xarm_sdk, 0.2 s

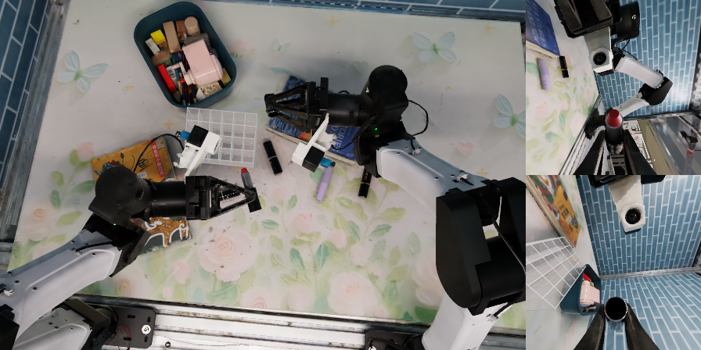R 415 9 169, 0 100 -2, 11 2 99, 20. L 245 38 191, 12 -99 -2, -15 -4 99, 20. Camera 152 5 750, 23 2 -97, 9 -100 0
right.set_servo_cartesian([414.6, 9.3, 169.2, 91.2, -6.1, 180.0])
right.set_gripper_position(188)
left.set_servo_cartesian([245.1, 38.1, 190.7, 91.0, -8.7, 7.0])
left.set_gripper_position(188)

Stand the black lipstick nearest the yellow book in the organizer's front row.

right.set_servo_cartesian([408.7, 20.1, 172.9, 93.4, -19.0, 179.1])
right.set_gripper_position(144)
left.set_servo_cartesian([252.7, 64.6, 166.2, 98.5, -18.1, 7.8])
left.set_gripper_position(138)
